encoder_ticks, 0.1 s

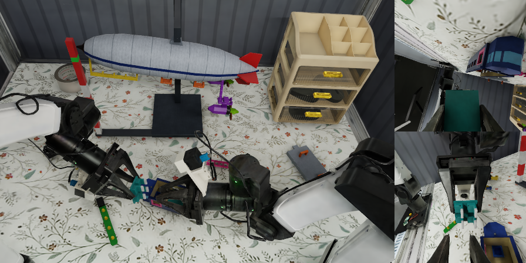R joints 49 91 19 60 -31 10, 172 32 119, 15 97 -18, 93 -20 -30, 21. L joints -17 94 57 -61 55 -97, 195 103 109, -32 -76 -57, 94 -22 -25, 40. Camera -122 2 696, 63 -6 -78, -4 -100 5
2604,3082,2261,2728,1696,2163,21,1857,3119,2693,1353,2670,945,40

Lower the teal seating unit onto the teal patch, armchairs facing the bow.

2604,3082,2261,2728,1696,2162,20,1857,3128,2686,1341,2701,931,29
